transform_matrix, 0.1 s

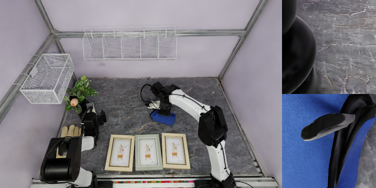R 393 -86 83, 21 -12 -97, 93 -28 23, 9. L 382 346 86, 88 24 -40, 25 -97 -5, 91. Camera -108 67 872, 63 -1 -78, -1 -100 0
right matrix: 0.298 0.931 0.208 0.393 0.953 -0.278 -0.121 -0.086 -0.055 0.235 -0.971 0.083; gripper: 0.009
left matrix: 0.399 0.245 0.884 0.382 0.054 -0.968 0.244 0.346 0.916 -0.050 -0.399 0.086; gripper: 0.091

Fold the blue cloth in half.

right matrix: 0.324 0.900 0.290 0.377 0.946 -0.312 -0.090 -0.073 0.009 0.303 -0.953 0.096; gripper: 0.000
left matrix: 0.398 0.245 0.884 0.382 0.053 -0.968 0.244 0.346 0.916 -0.050 -0.399 0.086
